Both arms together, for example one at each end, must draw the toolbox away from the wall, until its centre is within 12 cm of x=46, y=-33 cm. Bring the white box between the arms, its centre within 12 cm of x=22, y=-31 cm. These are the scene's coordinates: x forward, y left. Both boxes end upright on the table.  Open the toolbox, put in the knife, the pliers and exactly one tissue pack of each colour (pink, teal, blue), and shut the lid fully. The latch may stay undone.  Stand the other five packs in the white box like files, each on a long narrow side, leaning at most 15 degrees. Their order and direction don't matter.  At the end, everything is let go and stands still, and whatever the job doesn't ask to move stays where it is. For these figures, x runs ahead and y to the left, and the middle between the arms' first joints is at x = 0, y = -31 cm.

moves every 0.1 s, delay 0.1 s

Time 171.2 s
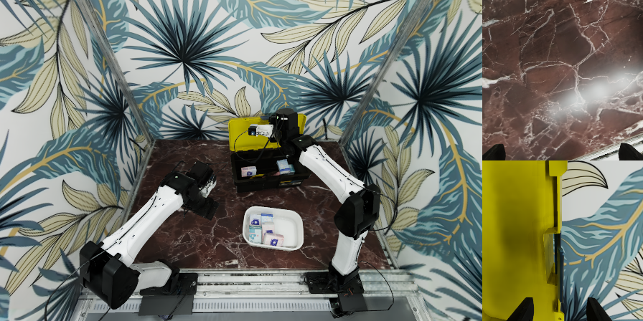C551 R538637416485534593496406534041 L467678341508598520591501460088

R500502499
R500502499
R500502499
R500502499
hold
R500502499
hold
R500502500
R497506509
R494511519499498500500
R494514527
R496518530498499499500
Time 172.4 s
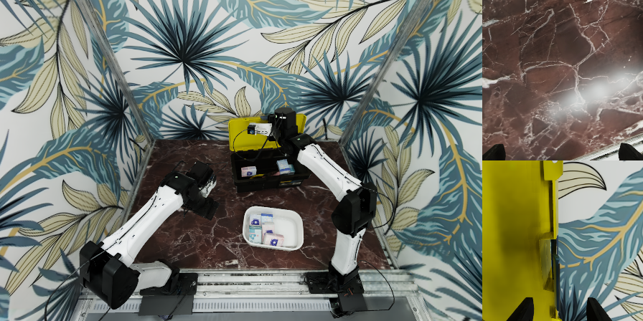C551 R536638418484534593496406534041 L467678341508598520591501460088

R500512524499500499500
R504505519500501500500
R505500511
R504498506
R503500503500500500460
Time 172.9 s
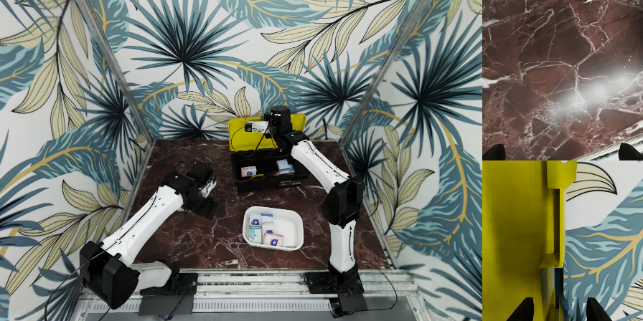C551 R535642426484534593495406534041 L467678341508598520591501460088

R503502503500500500460
R503502503500500500483
R503504502
R503504502
R503504502
R503504502
R503504502
R503504502
R503504501
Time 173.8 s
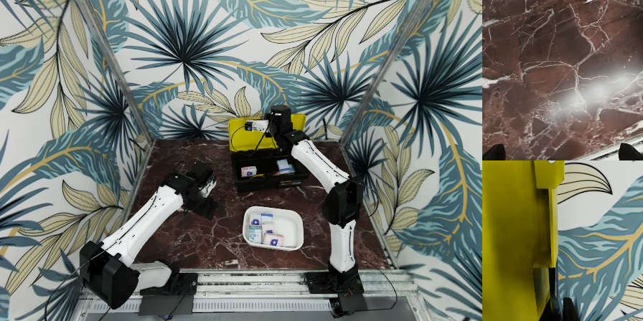C551 R535641426484533593496406533004 L467678341508598520591501460088

R502504501
R502504501
R502504501
R502504501
R502504501
R502504501
R502503500
R502503500
R502503500
R502503500
R502503500
R501503500
R501503499
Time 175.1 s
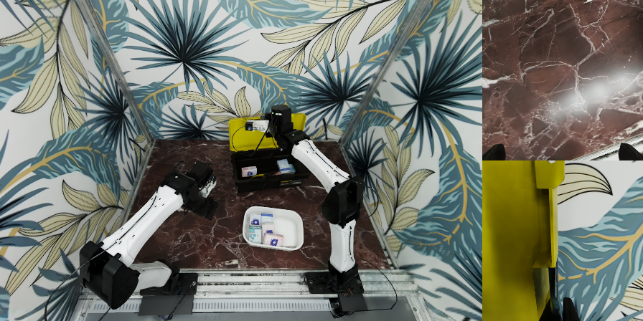C551 R535641427483533593496406533004 L467678341508598520591501460088

R501503499
R500503499
R501503499
R501503499
R503498487495501499497
R506492475491501499497
R510483462495502500497
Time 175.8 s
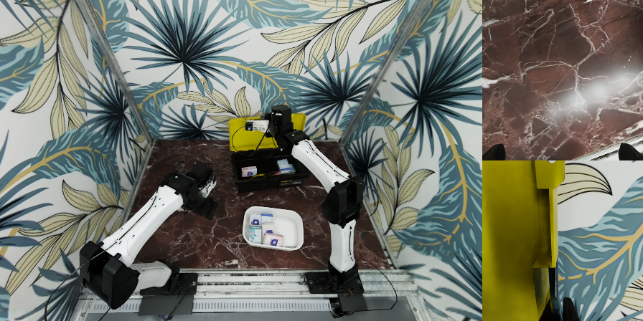C551 R535641427483533593496406533004 L467678341508598520591501460088

R512474452500502501497
R513476444505503502497
R511477444509504503497
R510484447511504503497
R510487450512504504497
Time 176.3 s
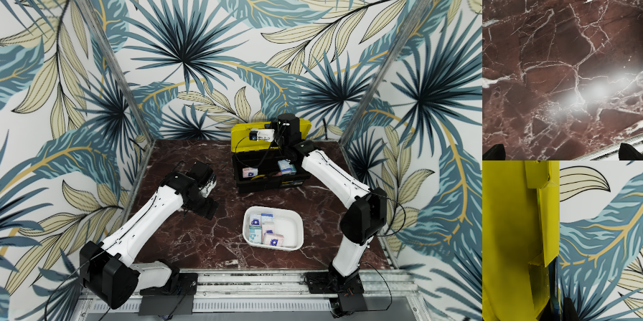C551 R539639409482534593496406533004 L467678341508598520591501460088

R510492452512504504497
R510495454513504504497
R509499458513504505497
R508502461514504505497
R507506465514504505497
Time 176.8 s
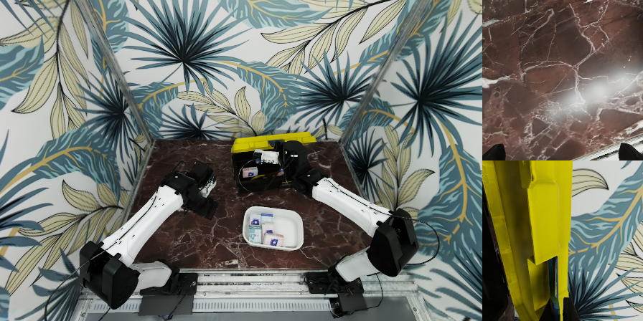C551 R542646390482525595497403525004 L467678341508598520591501460088

R507510467514504506497
R506514472514504506497
R505517475513504506497
R503517479512503506514
R502514483512503506506
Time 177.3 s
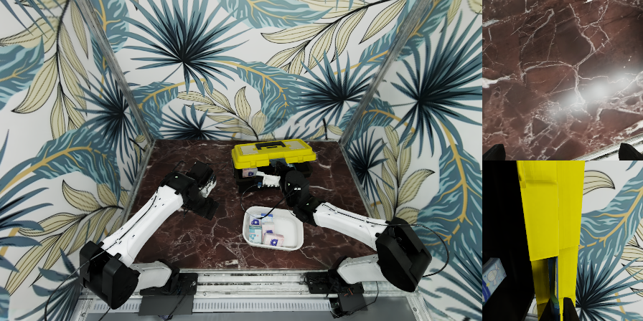C551 R544663377482517597498402517005 L467678341508598520591501460088

R500508488512502507500
R494497491514500510500
R493496492513499509500
R493501492511499507500
R493509492506499503500
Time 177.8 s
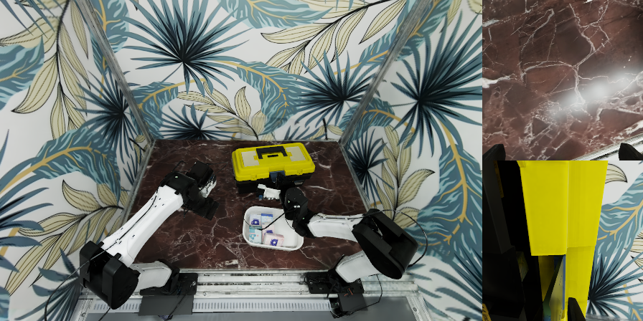C551 R546676373484512598499401512011 L467678341508598520591501460088

R493517492501498500500
R492513492
R492511493
R492509493497498499514
R492509493497498499514
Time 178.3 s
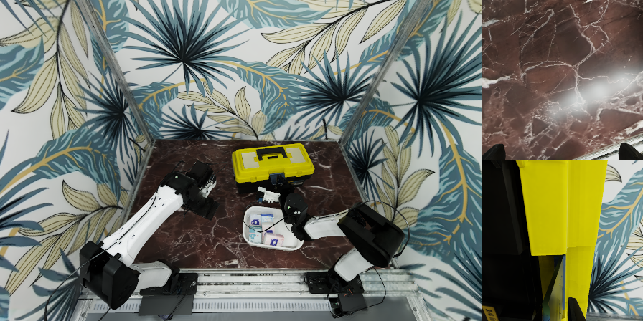C551 R547680372484508598499400508014 L467678341508598520591501460088

R491501495499498501508
R490494496501498502500
R491494497501498503500
R492494498501498503500
R502500485498502502500
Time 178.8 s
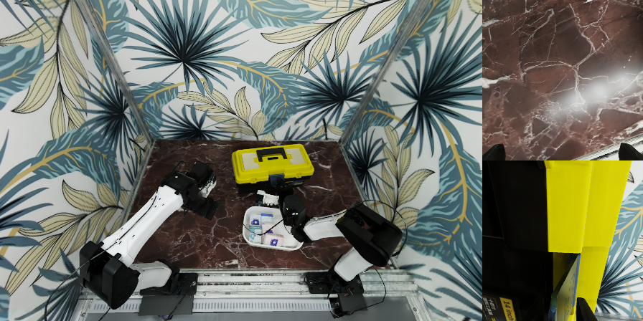C551 R546683371486512598496401511025 L467678341508598520591501460088

R513507472494506501500
R530508460488515510536 L512503498499492502500
R546505457484525519536 L524506495498484503500
R556500462479533528518 L549512486494480504500
R561504464474537532500 L566515481491478504500
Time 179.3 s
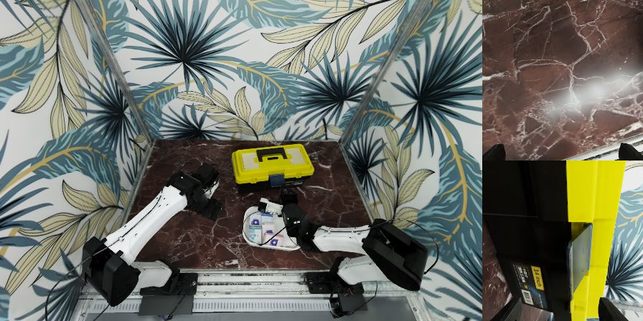C551 R551684357493523597508403524060 L471679339506598518593501464088

R563513462466539533500 L573516479490479506500
R562519457461540534500 L571516478491479508500
R563523450455539531500 L568515477491480509500
R561523443452537529500 L567515474490481510500
R551516446454534531500 L564515473490483511500
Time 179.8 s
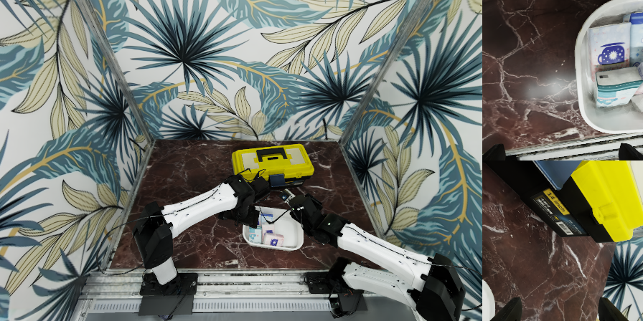C551 R570685344516561578560432542060 L503686331497600506598505479088

R541508450458531535500 L562516471489484512500
R534500460465530536500 L559517478492488509500
R530494468470529537500 L557518485495491505500
R527492478477525530500 L534517490497495505500
R526492485483521523500 L514516491497498506500
